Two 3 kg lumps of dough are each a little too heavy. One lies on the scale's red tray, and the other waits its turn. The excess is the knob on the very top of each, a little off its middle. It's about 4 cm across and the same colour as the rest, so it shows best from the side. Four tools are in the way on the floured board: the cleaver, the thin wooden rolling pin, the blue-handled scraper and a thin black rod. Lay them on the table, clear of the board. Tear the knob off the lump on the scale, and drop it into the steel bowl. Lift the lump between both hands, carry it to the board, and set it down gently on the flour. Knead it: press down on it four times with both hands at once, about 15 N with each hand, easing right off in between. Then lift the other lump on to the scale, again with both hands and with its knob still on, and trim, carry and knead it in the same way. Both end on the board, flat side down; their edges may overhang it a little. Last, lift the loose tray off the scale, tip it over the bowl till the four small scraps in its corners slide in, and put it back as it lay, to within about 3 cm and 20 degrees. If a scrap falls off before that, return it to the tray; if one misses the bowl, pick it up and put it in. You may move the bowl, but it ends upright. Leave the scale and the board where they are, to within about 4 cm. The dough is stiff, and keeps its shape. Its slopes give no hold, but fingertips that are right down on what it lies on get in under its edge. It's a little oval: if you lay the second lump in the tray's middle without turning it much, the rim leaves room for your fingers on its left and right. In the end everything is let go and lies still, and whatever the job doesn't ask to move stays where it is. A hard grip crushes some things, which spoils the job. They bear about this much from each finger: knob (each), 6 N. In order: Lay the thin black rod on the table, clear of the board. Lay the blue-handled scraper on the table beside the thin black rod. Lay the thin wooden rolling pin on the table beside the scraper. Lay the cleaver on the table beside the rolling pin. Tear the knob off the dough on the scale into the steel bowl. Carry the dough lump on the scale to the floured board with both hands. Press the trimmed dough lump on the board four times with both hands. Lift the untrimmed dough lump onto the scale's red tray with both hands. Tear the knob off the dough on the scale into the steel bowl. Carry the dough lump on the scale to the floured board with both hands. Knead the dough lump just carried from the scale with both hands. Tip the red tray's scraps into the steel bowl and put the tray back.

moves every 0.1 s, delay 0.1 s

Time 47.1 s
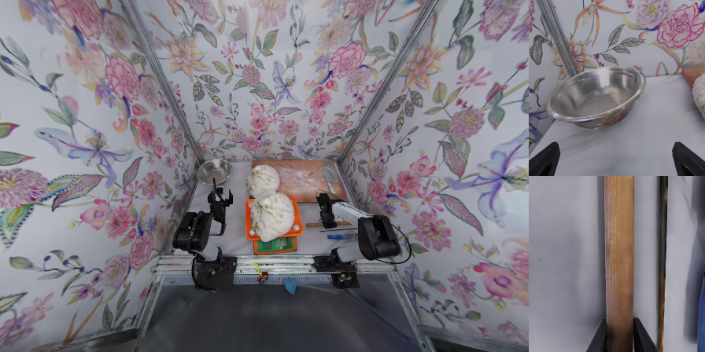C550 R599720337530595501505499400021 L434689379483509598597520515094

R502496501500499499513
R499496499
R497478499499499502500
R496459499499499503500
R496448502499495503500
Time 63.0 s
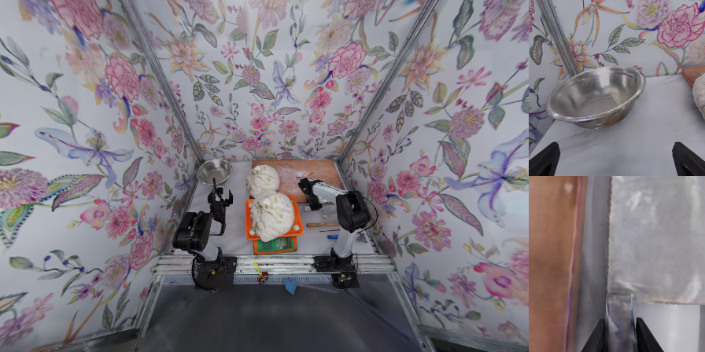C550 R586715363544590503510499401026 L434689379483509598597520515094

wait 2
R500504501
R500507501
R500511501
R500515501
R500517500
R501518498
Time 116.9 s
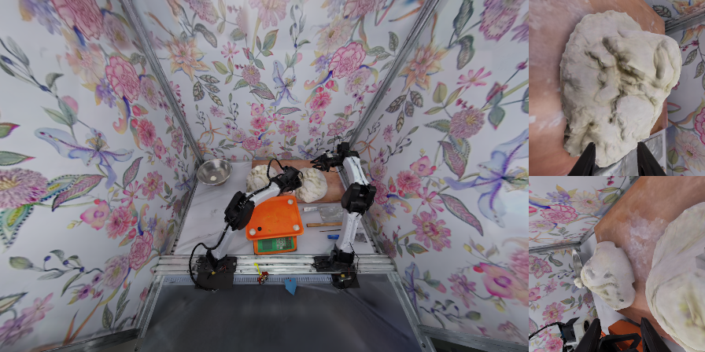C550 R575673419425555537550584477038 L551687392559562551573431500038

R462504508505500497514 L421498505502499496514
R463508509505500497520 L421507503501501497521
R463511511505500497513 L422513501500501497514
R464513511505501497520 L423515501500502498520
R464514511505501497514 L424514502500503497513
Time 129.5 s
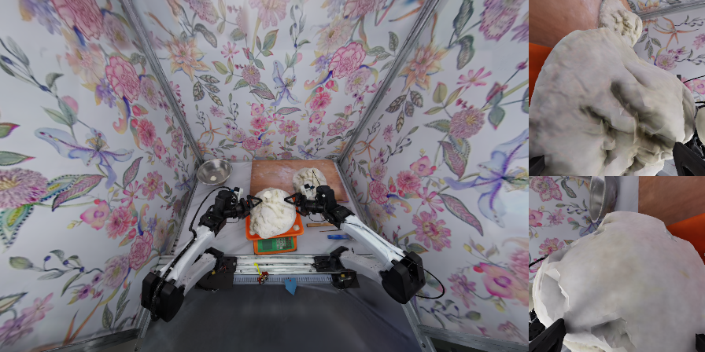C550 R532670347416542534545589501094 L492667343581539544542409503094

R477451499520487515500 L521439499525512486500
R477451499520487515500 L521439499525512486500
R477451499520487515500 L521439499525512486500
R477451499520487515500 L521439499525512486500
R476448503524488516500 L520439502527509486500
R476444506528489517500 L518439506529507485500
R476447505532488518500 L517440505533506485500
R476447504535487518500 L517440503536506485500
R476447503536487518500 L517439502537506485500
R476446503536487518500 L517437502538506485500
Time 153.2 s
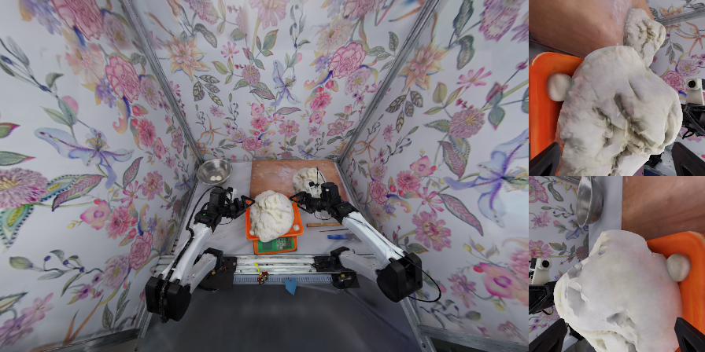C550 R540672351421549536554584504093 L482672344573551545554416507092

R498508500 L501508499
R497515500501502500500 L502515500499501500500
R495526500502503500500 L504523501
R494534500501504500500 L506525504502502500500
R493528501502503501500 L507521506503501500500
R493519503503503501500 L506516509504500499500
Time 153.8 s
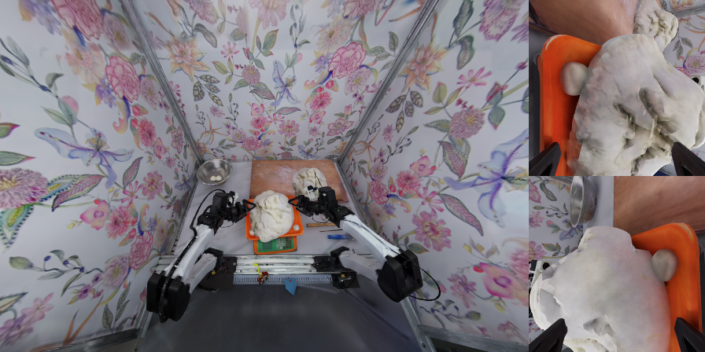C550 R539680350422550537555584502093 L483680342574553541555417509092

R493513505503502502500 L505509510505499499500
R493513503502502502500 L503512509503498499500
R493512500500501503500 L504511507500498499500
R492511497498501503500 L505510505499498498500
R490509495496500505500 L507506503498498496500
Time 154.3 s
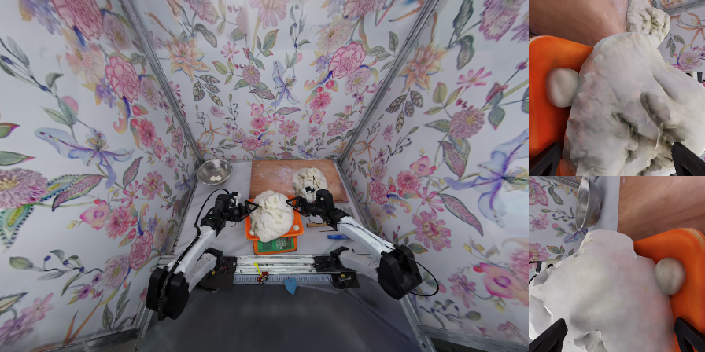C550 R536682351420544540551586507093 L486682344577547543551414502092

R487506493495499507500 L509502503499498494500
R486503491495498508500 L511501501498499492500
R485500489495497508500 L513498500499501491500
R483496487496495508500 L516495498499504489500
R480492484497492509500 L519490495500506488500
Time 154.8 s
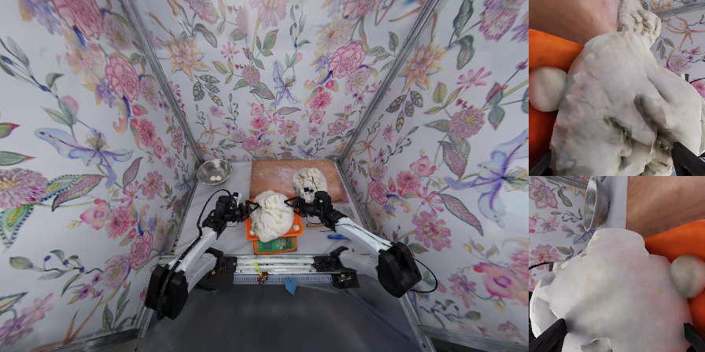C550 R533682351417539540544589504093 L489681344580540544544410503092

R479490483499490509500 L519487494502507488500
R478488482500489508500 L519486493503508489500
R482491484500490506500 L518486493503509491500
R483491484500490506500 L516487493504509493500
R483491484501490506500 L516488493504509495500
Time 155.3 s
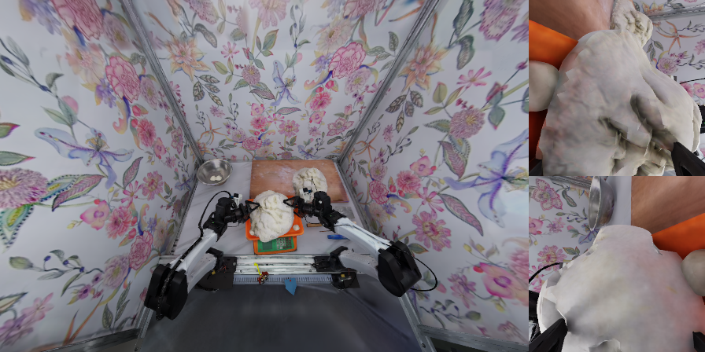C550 R531681350416537539541591502093 L490681344583534544536407506091

R484491484501490506500 L515488493505509495500
R484491484501490505500 L515488493505509496500
R484491484502490505500 L514489494505509496500
R484491484502490505500 L514489494505509496500
R484491484502490505500 L514489494505509496500
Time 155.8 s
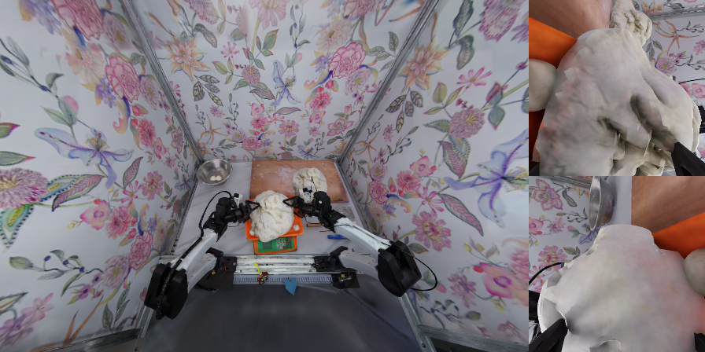C550 R531680350416537539540591501093 L490681344583534544535406507092

R484492484502490505500 L514488493506509496500
R490476497508495506500 L509472501512505495500
R495461510515499508500 L504456509518502493500
R495461509515499507500 L504459509517502494500
R495462509515499507500 L505459509517502494500
R494462508515499507500 L505461509517502494500
R494462508515499507500 L505464509515502495500
R494462508515499507500 L505465509515502495500
R494462508515499507500 L505465509515501495500
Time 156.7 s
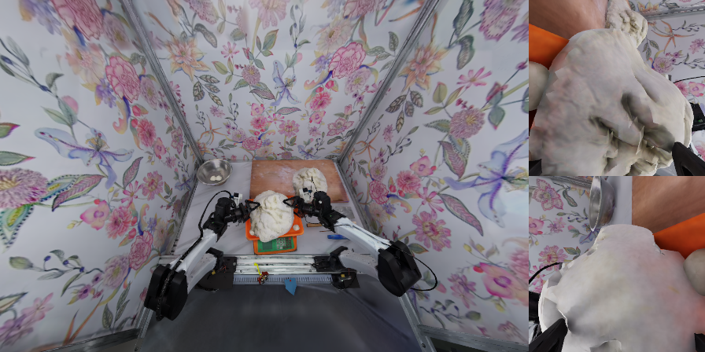C550 R531680350415536539540592501093 L491679344584532544533406504093

R494462508515499507500 L505466509515501495500
R495463508514499507500 L504466509514501495500
R486466494511491509500 L511473499510507495500
R477470479507483510500 L518479489506512494500
R477471480507484510500 L518479490507512494500
R478471481507484510500 L517479490507512494500
R478471481507484510500 L515478490507511493500
R478471481507484510500 L515478490506511493500
R478471481507484510500 L515478490506510494500
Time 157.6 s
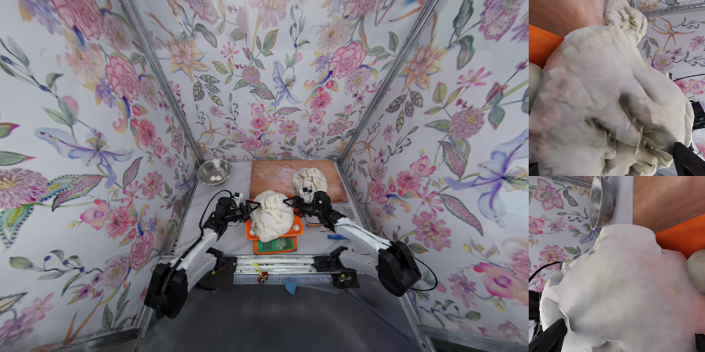C550 R531680350415536539540592502093 L491679344585532543534406503094

R478471481507484510500 L515478490507510494500
R478471481507484510500 L514479490507510494500
R479471481507485510500 L514479491506510494500
R476459478511482512500 L517452491519513491500
R473447475515479515500 L521425492531515487500
R473435476519479516500 L520414491535515487500
R473424477523479518500 L520404491537515486500
R474416477522479518500 L519397491536515486500
R474408477522479517500 L518389491535515486500
R475398478522479518500 L517380492536515485500
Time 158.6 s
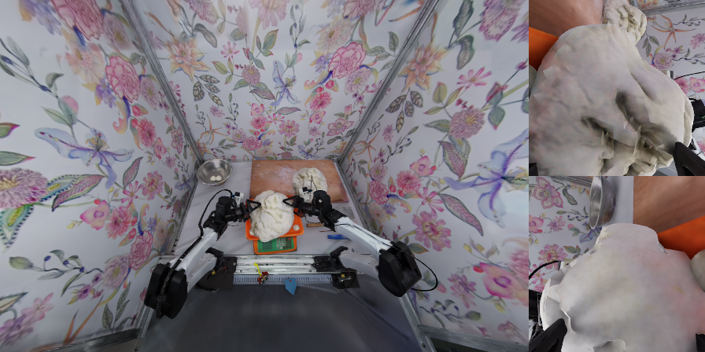C550 R531678350415538538541591501094 L492677344585533542535406503094

R475391478524479518500 L516375492537515485500
R474399481523479518500 L516382494536515485500
R473410483522479518500 L516392495534515486500
R470419493521479518500 L516402505534516486500
R468426504520479518500 L516409515534516487500
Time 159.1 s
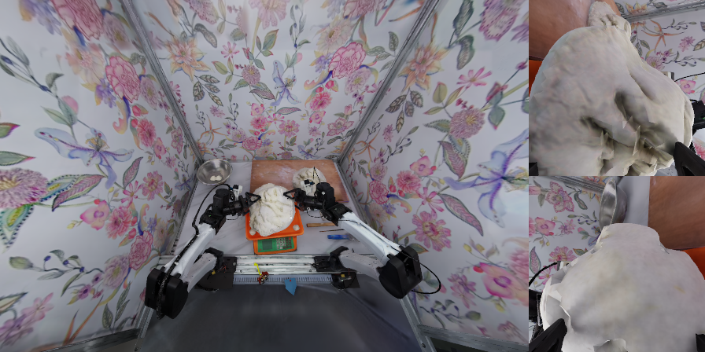C550 R530665353416536540541591505094 L492665347584531544535406500094

R463428520521480518500 L514412531534516488500
R460425528524479519500 L514411540536515488500
R457419534527480519500 L514407547540516488500
R455413537530480520500 L515403550542516488500
R454410535531481520500 L517400547544516488500
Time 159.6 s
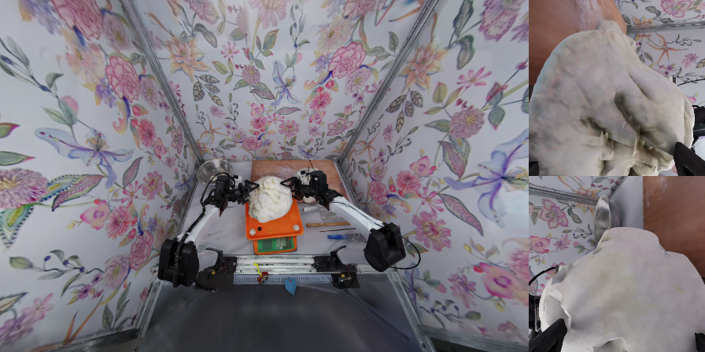C550 R528666372418540541543590498094 L489666366583535544535407507094

R453408532532482520500 L520400543543516489500
R451409528532483520500 L521402538543516489500
R449410527531484520500 L522404536541516490500
R447411527531485519500 L522407536540515490500
R446411527530485519500 L524407536540515491500
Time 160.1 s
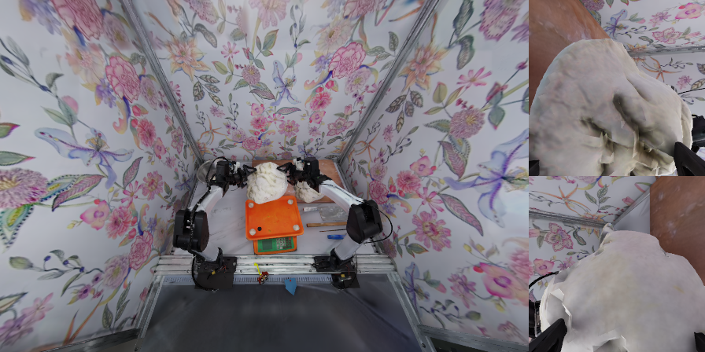C550 R524664396420537548543590500094 L484663391580532551535406503094

R446411524530486519500 L526407534540514491500
R447410521530486519500 L528406532540514492500
R448410514531486519500 L531406526540514492500
R449409510531486519500 L534405521539513492500
R450413504530486519500 L538409515539514492500
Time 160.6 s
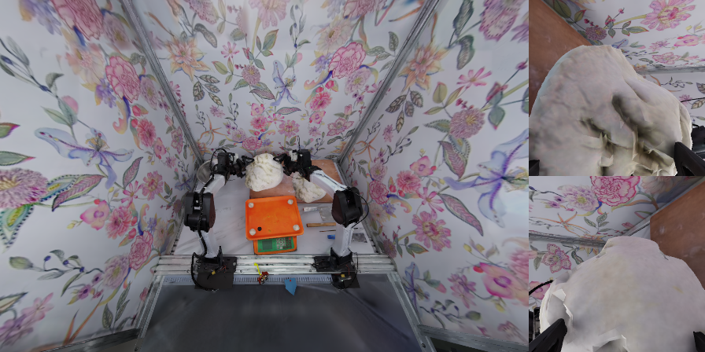C550 R520667417424536554543590501094 L480666412577530556535406502094

R450417501530485519500 L541412512539514492500
R450423497530484519500 L543418509539514492500
R449427495531483519500 L544422507539515492500
R450434490529483518500 L545429501538515493500
R450439486528482517500 L546433497537516493500
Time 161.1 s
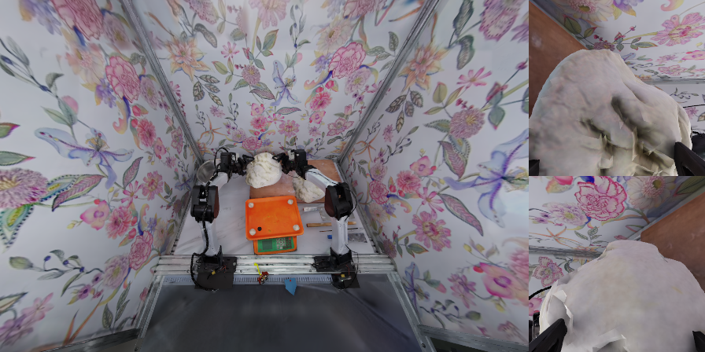C550 R520677427426536557543590498094 L480676423575530558535406504094

R451440484529482516500 L546435494537516492500
R452442483530482516500 L546437492538516492500
R453439481530482515500 L546435490537516492500
R453438480529482515500 L546434488536517492500
R453430479528482515500 L546425487535517493500
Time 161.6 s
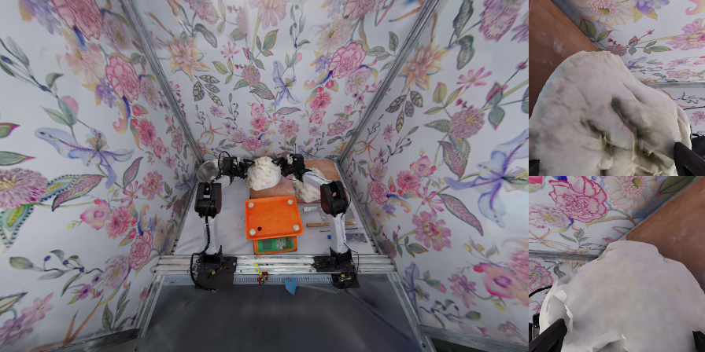C550 R520688430427537557544590498094 L480688426575530559534406505094

R453421478529482516500 L546416487536517493500
R453414478530482516500 L546409486537517493500
R453411478530482516500 L545406486538517493500
R452412478529482516500 L546407486537517493500
R452413477528482516500 L545408485536517493500
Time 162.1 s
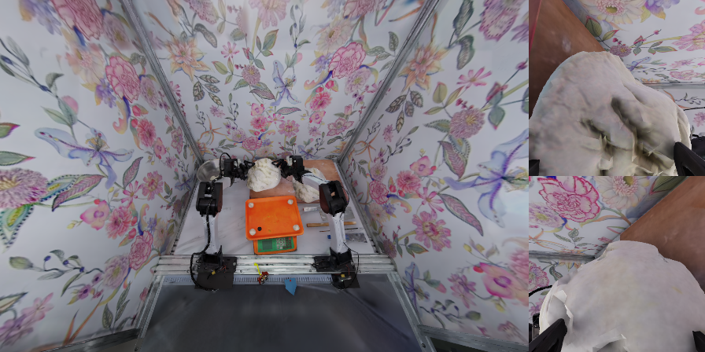C550 R520691430427537558544590498094 L480691427575529560533406505094

R453414476528482516500 L546409484535517493500
R453414476528482516500 L546409484535517493500
R458420482529484515500 L548416483534517493500
R464425488531487515500 L550423481534516493500
R465430488532487515500 L552428482535517493500
R465434488532486515500 L553431483536517494500
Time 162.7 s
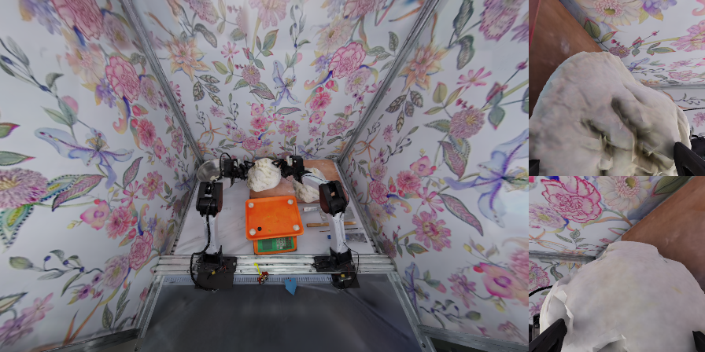C550 R520692431427536558544590499094 L480691427574528561533406503094

R464433487532486514500 L551431484535518494500
R462430486532485514500 L550428484535518493500
R460424485532485514500 L548423483535518493500
R459420486532485514500 L548419484536518493500
R459418486532485515500 L547416484536518493500
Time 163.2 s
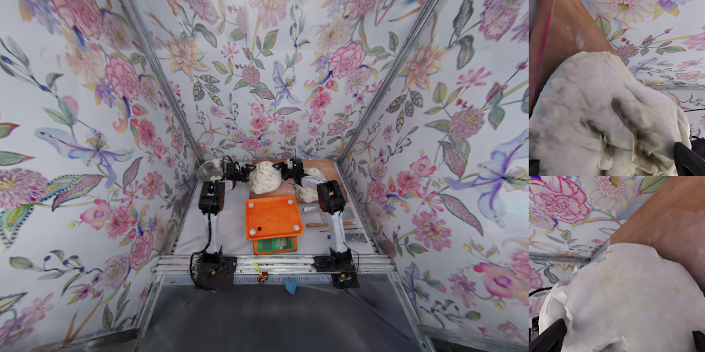C550 R521699431428536559544590499094 L481698426574529561533406504094

R459418486532485515500 L547416485536519493500
R459421486531485514500 L547419484535519494500
R459425485530485514500 L547422484534519494500
R460434484527485513500 L547430484531518494500
R460442484525485512500 L547436484529518494500
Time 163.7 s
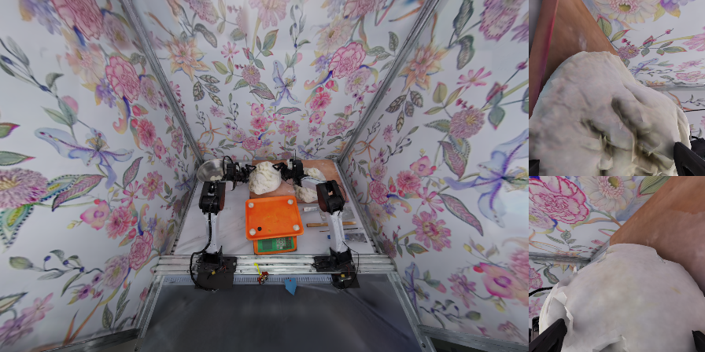C550 R521700432428535560544590500094 L481700427573528562533406503094

R461454483520486511500 L546446483525517494500
R461469481515486510500 L545458482520517495500
R464498475504487507500 L544482478510516495500
R466527469493488504500 L542506475500515496500
R468542464487488503500 L541519472495514496500
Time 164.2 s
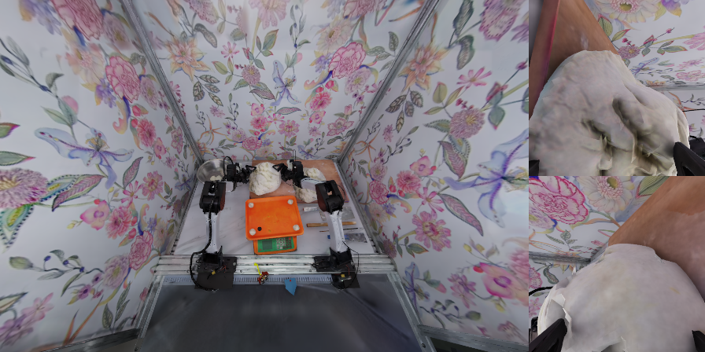C550 R521702432428533560543590502094 L481701427574527562533406502094

R470556459481489501500 L540532468489513496500
R470555459482489501500 L539530468490513497500
R469555459482489501500 L539530468490513497500
R469554459482489501500 L539529468490513498500
R469554459482488501500 L539529468490513498500
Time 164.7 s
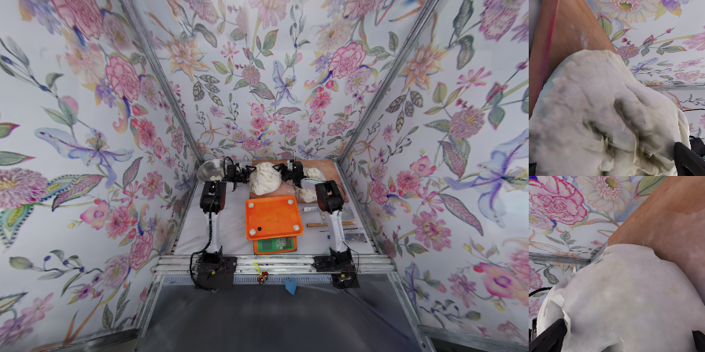C550 R522702432428533560543590502094 L482701427574526562532405502094

R469554459482488501500 L538529468490513498500
R469554459483488501500 L538529468490513498500
R469554459483488501500 L538529468490513498500
R469554459483488501500 L538529468490513498500
R492562467481495497500 L519531476490507500500
R514571475478501493500 L500534483489501502500
R518572474478502491500 L496535480489501504500
R522572473478502488500 L491535478488501506500
R524570470479501485500 L486534473488501509500
R527568468479500482500 L481532469488501512500
R531565467479500479500 L479530465486502516500
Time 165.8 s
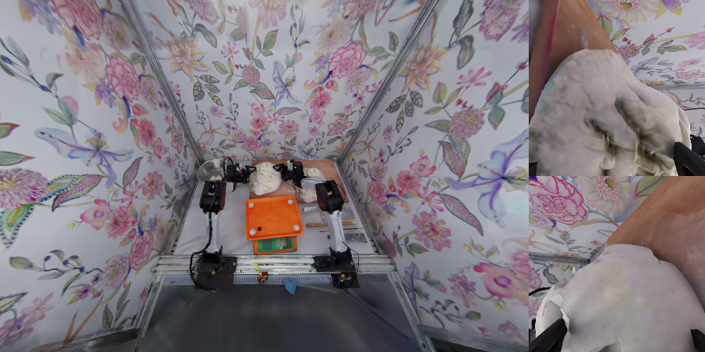C550 R522703432428534560544590502094 L481701426574527562534406501094

R531563465478500478500 L476526466486501519500
R527555466479501481500 L476521471486500517500
R523549467479501484500 L479517474487499516500
R518546467479500487500 L484514477488499513500
R515545468479500489500 L488512480489499510500
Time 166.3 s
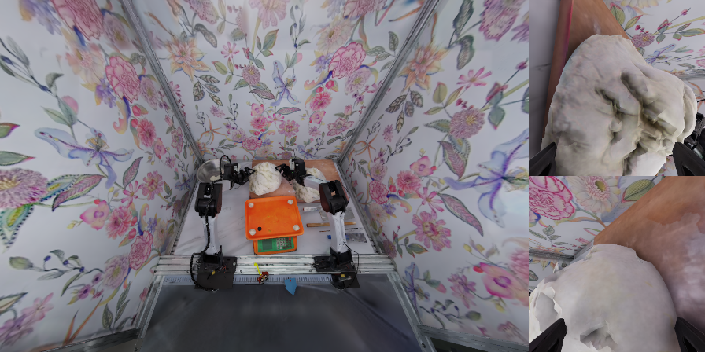C550 R527702430433544560557582503093 L478700420571541557548412503094

R515541470479501490500 L489506483490498508500
R515534472480502492500 L489500485491498506500
R511528474480503493486 L491494487491497506486
R508524476480504494486 L495489489492497506486
R503527478478506495472 L501483491493497507471
